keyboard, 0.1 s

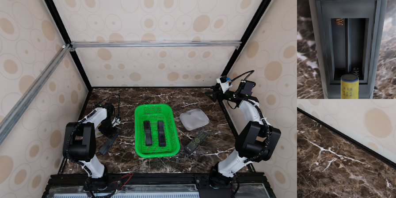R 396 607 588, -63 34 70, 74 0 67, 75. L -246 819 377, -6 99 -14, 87 -1 -49, 9. Camera 881, 1 76 65, 100 -1 0

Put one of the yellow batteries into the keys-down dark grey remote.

R> x1 L> x9
